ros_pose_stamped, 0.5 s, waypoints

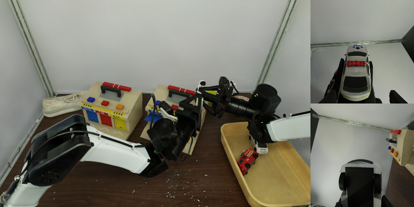R 362 -146 272, 41 91 11, 23 2 -97, 39. L 315 -128 271, 80 -53 27, -21 17 96, 65. Camera -177 16 669, 78 -1 -63, -1 -100 0
right_pose: {position: {x: 0.3624, y: -0.1461, z: 0.2722}, orientation: {x: -0.662, y: 0.073, z: -0.227, w: 0.711}}
right_gripper: {position: 0.0386}
left_pose: {position: {x: 0.3146, y: -0.1278, z: 0.2710}, orientation: {x: 0.527, y: 0.294, z: 0.368, w: 0.707}}
left_gripper: {position: 0.0654}

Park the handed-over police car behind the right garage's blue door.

right_pose: {position: {x: 0.3633, y: -0.1470, z: 0.2719}, orientation: {x: -0.661, y: 0.075, z: -0.231, w: 0.710}}
right_gripper: {position: 0.0000}
left_pose: {position: {x: 0.3296, y: -0.1358, z: 0.2645}, orientation: {x: 0.542, y: 0.287, z: 0.366, w: 0.700}}
left_gripper: {position: 0.0650}
